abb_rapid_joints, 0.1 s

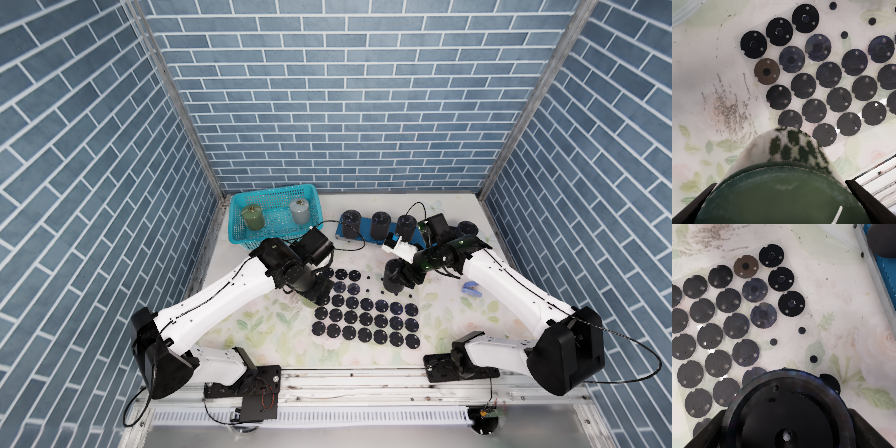R joints 20 68 53 -48 -21 -33, 241 -151 163, 26 49 -83, 85 -52 -4, 70. L joints -51 76 73 -70 -4 -15, 185 102 202, 25 -17 -95, -58 -82 0, 78. Camera -154 53 883, 63 -3 -78, -6 -100 -1
T_ROB_R: MoveAbsJ [19.6,67.8,53.4,-48.1,-21.4,-32.6], vmax, fine, tool0;
T_ROB_R: g_MoveTo 69.6;
T_ROB_L: MoveAbsJ [-50.8,75.5,73.1,-69.9,-4.4,-14.7], vmax, fine, tool0;
T_ROB_L: g_MoveTo 77.7;

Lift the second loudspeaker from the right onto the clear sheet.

T_ROB_R: MoveAbsJ [31.4,63.8,49.0,-40.0,-12.7,-17.8], vmax, fine, tool0;
T_ROB_R: g_MoveTo 57.8;
T_ROB_L: g_MoveTo 66.3;
